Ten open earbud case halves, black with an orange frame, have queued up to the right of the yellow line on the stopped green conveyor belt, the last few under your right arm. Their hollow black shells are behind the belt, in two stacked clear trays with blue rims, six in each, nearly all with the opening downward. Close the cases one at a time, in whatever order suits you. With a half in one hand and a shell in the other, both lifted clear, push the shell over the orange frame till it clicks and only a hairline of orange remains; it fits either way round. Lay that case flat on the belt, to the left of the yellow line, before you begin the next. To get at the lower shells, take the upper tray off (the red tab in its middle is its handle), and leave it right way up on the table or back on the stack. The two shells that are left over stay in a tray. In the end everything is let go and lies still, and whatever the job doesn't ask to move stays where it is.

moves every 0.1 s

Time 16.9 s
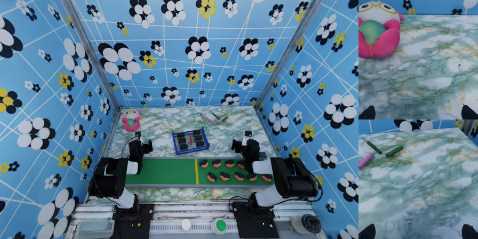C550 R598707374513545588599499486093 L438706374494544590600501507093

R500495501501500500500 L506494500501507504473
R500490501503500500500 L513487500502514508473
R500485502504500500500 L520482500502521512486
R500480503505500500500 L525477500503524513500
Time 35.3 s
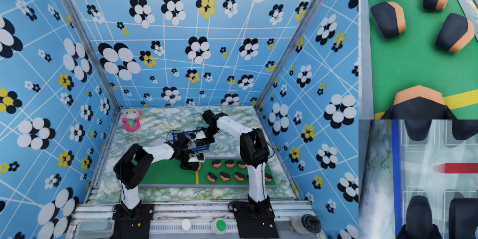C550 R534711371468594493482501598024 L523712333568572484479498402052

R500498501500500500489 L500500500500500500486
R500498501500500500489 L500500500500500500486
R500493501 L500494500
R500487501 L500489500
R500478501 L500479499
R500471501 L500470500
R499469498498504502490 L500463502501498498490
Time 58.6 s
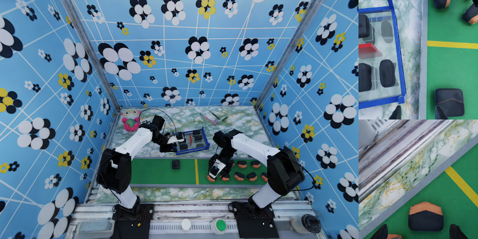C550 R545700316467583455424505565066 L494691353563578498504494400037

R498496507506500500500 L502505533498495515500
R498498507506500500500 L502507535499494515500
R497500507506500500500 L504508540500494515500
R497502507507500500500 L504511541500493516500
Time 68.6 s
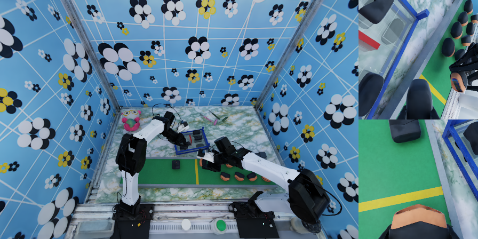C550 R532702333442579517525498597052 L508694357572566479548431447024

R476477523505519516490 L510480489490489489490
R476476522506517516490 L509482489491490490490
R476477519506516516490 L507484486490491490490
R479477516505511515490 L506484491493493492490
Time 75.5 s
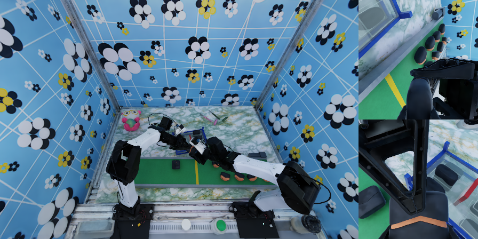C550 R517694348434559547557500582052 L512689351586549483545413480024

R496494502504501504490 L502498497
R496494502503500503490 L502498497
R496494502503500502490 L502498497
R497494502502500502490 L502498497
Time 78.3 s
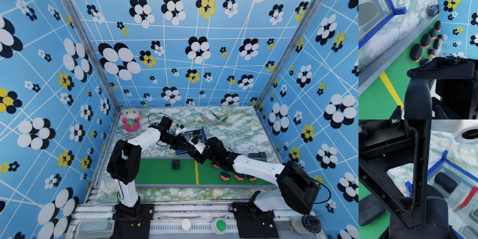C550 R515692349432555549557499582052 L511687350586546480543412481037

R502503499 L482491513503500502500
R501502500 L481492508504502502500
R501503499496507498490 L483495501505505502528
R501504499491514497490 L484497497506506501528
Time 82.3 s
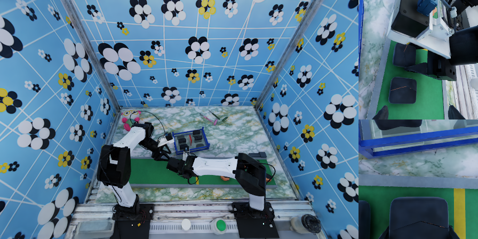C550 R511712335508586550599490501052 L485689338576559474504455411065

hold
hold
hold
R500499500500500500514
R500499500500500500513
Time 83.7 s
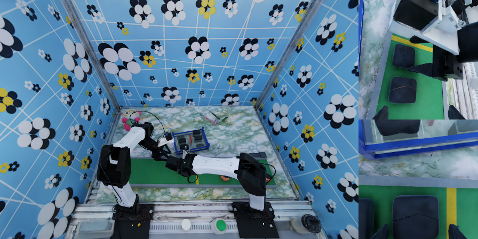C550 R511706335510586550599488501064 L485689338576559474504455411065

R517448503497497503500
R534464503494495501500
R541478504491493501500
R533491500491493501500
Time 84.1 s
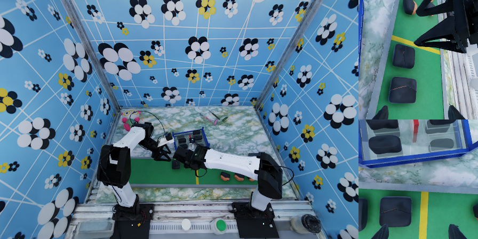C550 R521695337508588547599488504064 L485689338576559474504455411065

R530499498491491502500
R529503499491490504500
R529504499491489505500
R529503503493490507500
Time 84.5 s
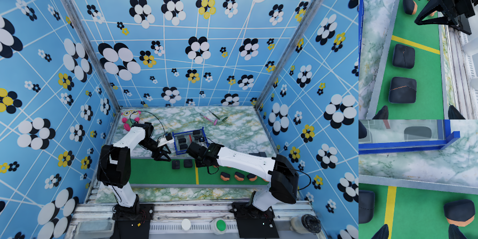C550 R535697337509591540598486511064 L485689338576559474504455411065

R526504503494488509500
R526507502495488509500
R515504503496489508500
R508503503498489509500
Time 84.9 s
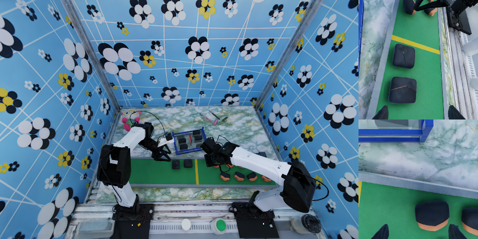C550 R547700338505594534598489517064 L485690338576559474504455411065

R504503504499490509500
R506503502499491509500
R504500503500492509500
R500499503500493509500
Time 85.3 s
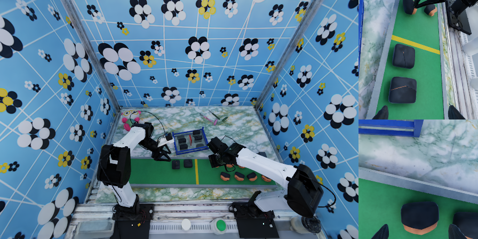C550 R553703338501595532597492523064 L485690338576559474504455411065

R498499503500493508500
R497499503501494508500
R497498503501495507500
R498498503501495508500
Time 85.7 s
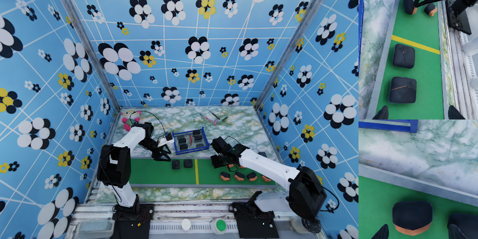C550 R555704338498595531596493526064 L485690338576559474504455411065

R498497504501496508500
R496497503501496507500
R492496503502496507500
R490495503502497507500
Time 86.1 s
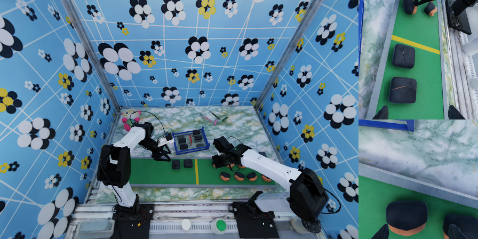C550 R557705338497595530596494528064 L485690338576559474504455411065

R491495503502498507500
R491494504502498507500
R491495504502498507500
R492496503502499505500
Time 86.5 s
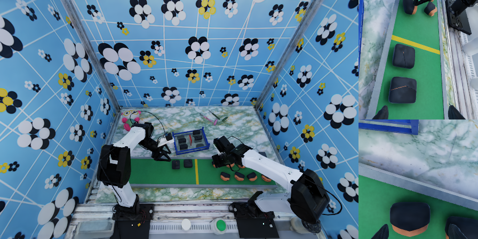C550 R556704338493595531596497529064 L485690338576559474504455411065

R494498502501499503500
R497499501
hold
hold
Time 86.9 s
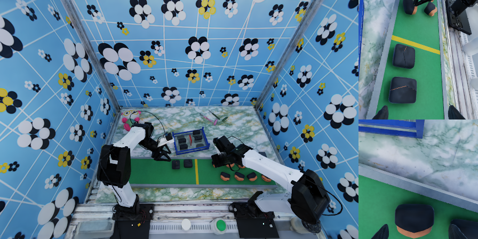C550 R555703338491595531596499530064 L485690338576559474504455411065

hold
hold
R497507500
R495513500500501500500
R496513500
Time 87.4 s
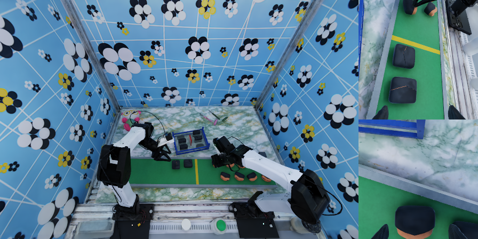C550 R554705339491594532596500530064 L485690338576559474504455411065

R497516500
R498515501
R499516501
R499515501
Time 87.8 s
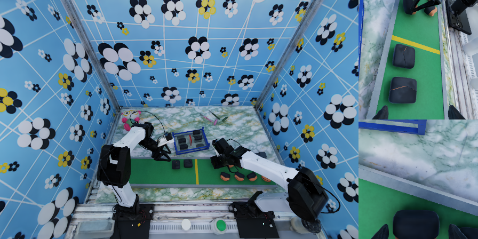C550 R554708338491594532596500530064 L485690338576559474504455411065

R498511501
R498511501
R499511500
R500512500
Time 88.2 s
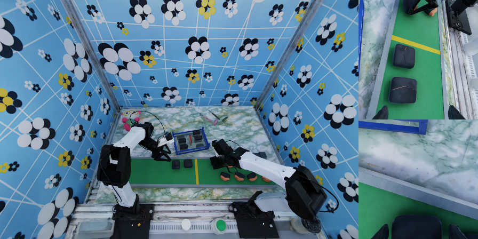C550 R554711339490594532596500529064 L485690338576559474504455411065

R500511499
R500509500
R500507500
R500507499
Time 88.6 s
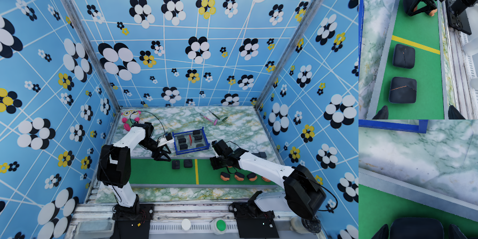C550 R553712339490594533596500529064 L485690338576559474504455411065

R500506499
R501506499
R501505499
R501503499
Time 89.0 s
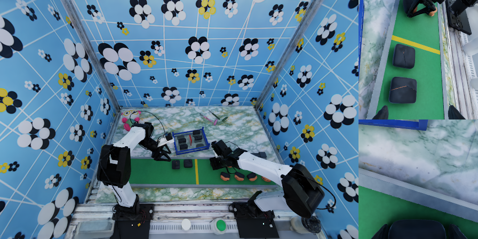C550 R553713339491594531596500529064 L485690338576559474504455411065

hold
hold
hold
hold
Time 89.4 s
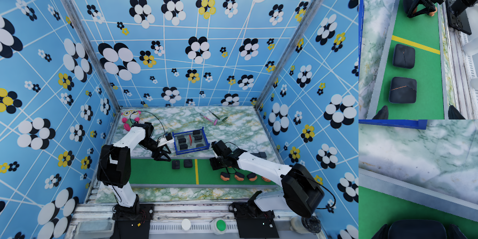C550 R554713339491594532596499528064 L485690338576559474504455411065

R500500500500500500475
R500500500500500500475
R500500500500500500487
R500500500500500500487
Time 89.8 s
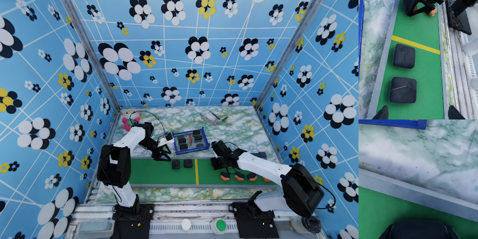C550 R554713339491594532596499528052 L485690338576559474504455411065

R500500500500500500487
R500494500
R500489500
R500479500
R499469501
R494466499501494501490
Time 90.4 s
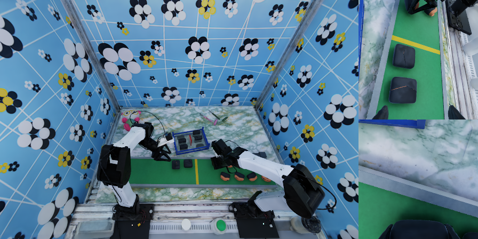C550 R554710338492595531596499529052 L485690338576559474504455411065

R490468494501488501490
R487477487500480500490
R483482482499475500490
R480485481499472501490
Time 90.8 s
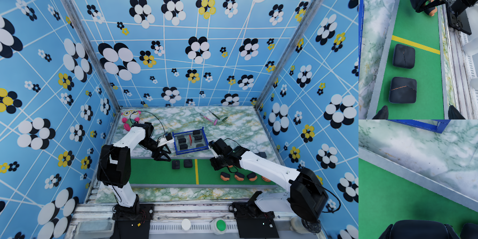C550 R550706335489595529590497544052 L485690338576559474504455411065

R477485481499470502490
R476486482500470503490
R476488482500469503490
R476491481500469504490
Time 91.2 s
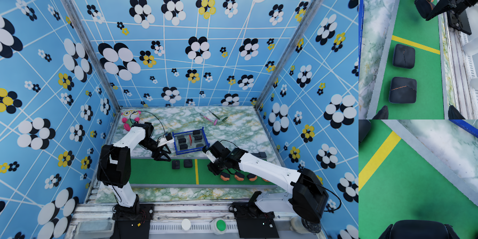C550 R545705329482596523574498567052 L485690338576559474504455411065

R476493481500469504490
R476498480501469504490
R476503480501469504490
R479508481500471504490
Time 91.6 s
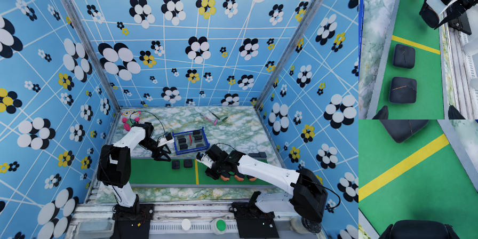C550 R539706323476596517552498585052 L485690338576559474504455411065

R481511483500473504490
R486513489499481504490
R489513493499488504490
R492510497500493504490
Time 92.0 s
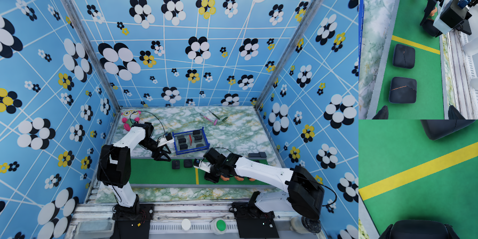C550 R537711320473596512538499593052 L485690338576559474504455411065

R492507498500495504490
R493502498500496504490
R493500498499497503490
R494499497499497503517
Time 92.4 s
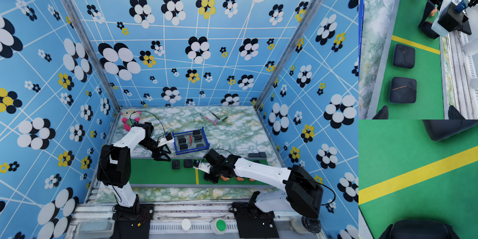C550 R536713321472595513536498593054 L485690338576559474504455411065

R495499497498497503517
R495499496498497503513
R496499496498497502500
R497499497498498502500
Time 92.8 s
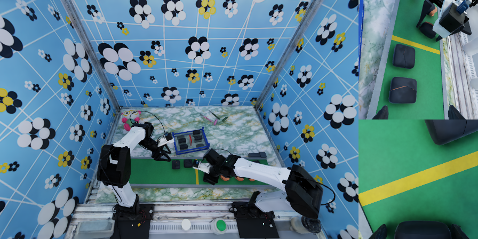C550 R535713320470595512535499594068 L485690338576559474504455411065

R498500498
R499494499
R500488500
R501473500
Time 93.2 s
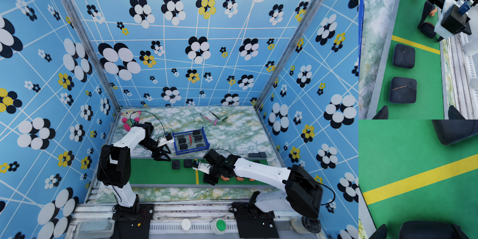C550 R535712319470595510534501594068 L485690338576559474504455411065

R500458502
R499461503
R500468513500500500500 L506500494501501502500
R503477521496500498500 L513499488502502503500
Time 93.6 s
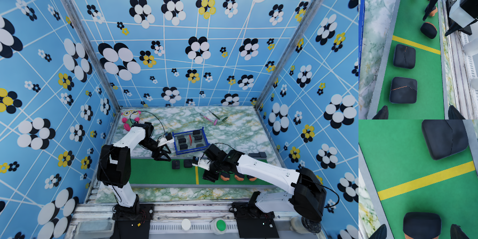C550 R533702322468594510533501594068 L486690338576560474505455411065

R500482534495498498471 L521499481505504504500
R497487540495497498471 L526498474507506505500
R496492534495495499484 L524499476507506506500
R493495532495492499500 L525503479509506506500
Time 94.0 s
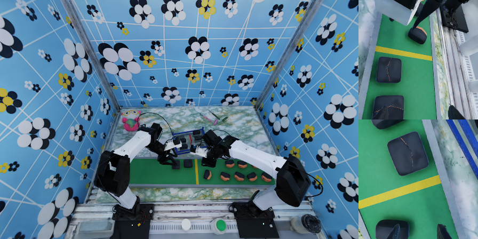C550 R532699335469595506532505594039 L495688331573562471498460408065

R491496533496490500500 L527508480511506507500
R488497537496489501500 L530510478512507507500
R492497525497491501500 L522508487511505506500
R490497522498488501500 L524509493512504504500
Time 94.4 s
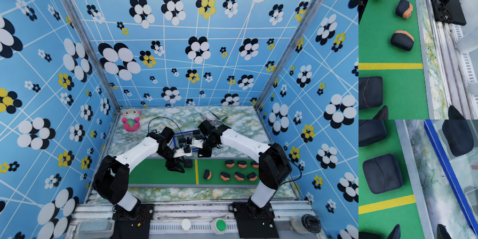C550 R528700347468595501524507597039 L505689323567567469490466406065

R486497522499485501500 L528512494513504503500
R481498530500483501500 L535514490515506502500
R489499521499487501500 L526511494512504502500
R489498515500487500500 L526514501513503500500
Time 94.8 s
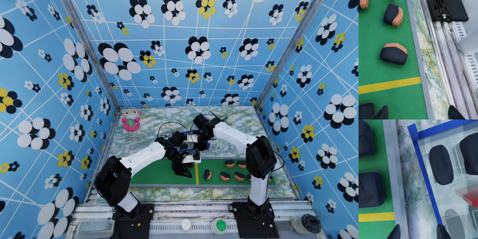C550 R521701357467594498510506599039 L514691318564570469482475405065

R486497512500486500500 L529518506513504499500
R479497517501484500500 L535523504514506498500
R484499513500487500500 L530520502512506498500
R487500505499488499500 L527515507513504496500
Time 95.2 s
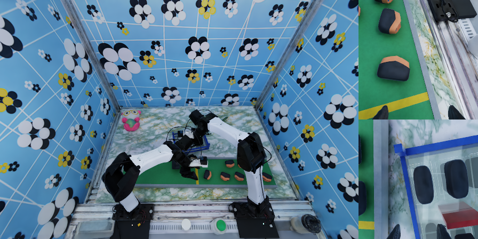C550 R515701364466594497497502600039 L523697317562572469474482405065

R488500499499490498500 L525511511512503495500
R486499499499490499500 L524512511512503495500
R488500498499492499500 L522511509511503496500
R492500497499493499500 L520506509511503496500
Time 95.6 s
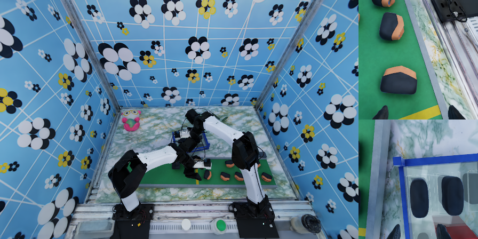C550 R511702366466594495488501599039 L528702317563572470471486405065

R494499497499495499500 L518503509510503496500
R494498497499495499500 L517501510510503495500
R494499498499496499500 L516501509510503495500
R494500498498496499500 L516501508510503495500
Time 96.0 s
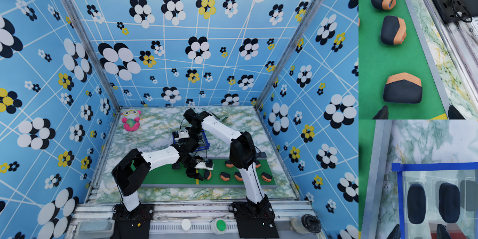C550 R509702367466594495483499599039 L531704318564571471469489406065

R495500498498496498500 L516501508510503496500
R497499497498497498500 L514499508510502496500
R499499495498498498500 L512498508509502497500
R501499494498499498500 L509497508508501497500
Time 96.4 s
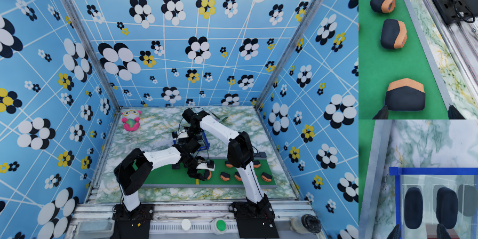C550 R507702367467594494481499598039 L533704318564571471467492406065

R501498495 L508497507508501497500
R501498495 L507498506507501498500
R501498495 L507498506507501498500
R501499496 L506498505506500498500
